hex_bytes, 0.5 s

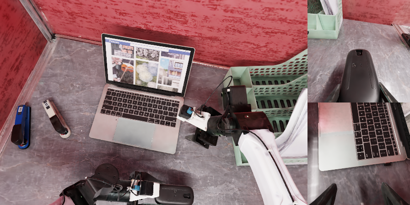R 121 696 207, -55 81 21, 32 -3 95, 75. L 15 680 4, 95 31 -8, -6 -9 -99, 55. Camera 761, -1 92 39, 100 1 0

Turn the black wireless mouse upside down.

7FC8077FD7F98067FB30A6F17ED8747D67C08A8867
